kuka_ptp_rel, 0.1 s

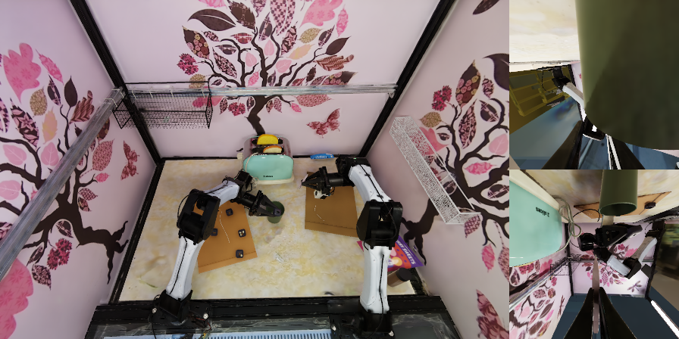R joints 2 138 126 -81 -79 87, 457 -122 210, -4 98 -19, -100 -4 0, 9. L joints -19 134 97 -46 83 -88, 366 0 121, -31 -94 -15, 93 -33 15, 31. Camera -85 39 907, 65 5 -76, 8 -100 0

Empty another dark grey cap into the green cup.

R: GRIP(0.0)
L: PTP_REL {A1 -0.04, A2 -0.49, A3 -1.00, A4 1.78, A5 -1.23, A6 -1.39}
L: GRIP(19.9)
